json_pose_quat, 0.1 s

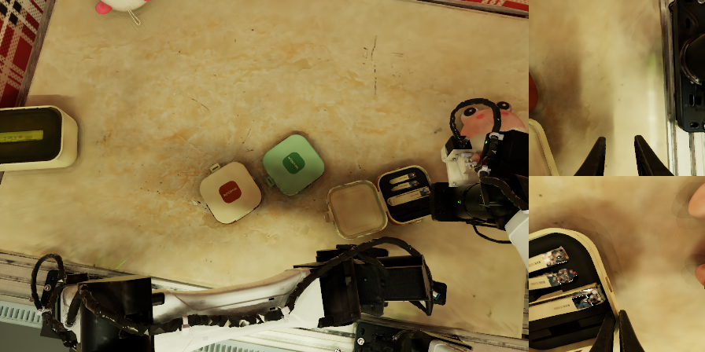R 283 -330 55, 9 0 -100, 14 -99 1, 4. L 122 -211 86, 0 -48 -88, -100 0 0, 25. Camera 153 -4 750, 18 3 -98, 16 -99 0
{"right": {"position": [0.283, -0.330, 0.055], "rotation": [0.004, 0.996, 0.071, 0.046], "gripper": 0.004}, "left": {"position": [0.122, -0.211, 0.086], "rotation": [0.177, 0.687, -0.683, 0.175], "gripper": 0.025}}

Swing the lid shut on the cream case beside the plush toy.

{"right": {"position": [0.315, -0.309, 0.066], "rotation": [-0.022, 0.946, 0.316, 0.067], "gripper": 0.000}, "left": {"gripper": 0.026}}
